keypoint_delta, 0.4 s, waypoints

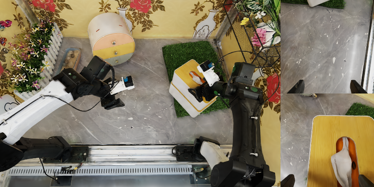R 264 620 365, -43 70 58, 80 -2 60, 93. L -72 632 306, 55 83 12, 22 0 -98, 64. Camera 846, 2 89 46, 100 -2 0

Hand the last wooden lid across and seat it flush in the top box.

R516460472495499494502503499 L500500500501501495499501504
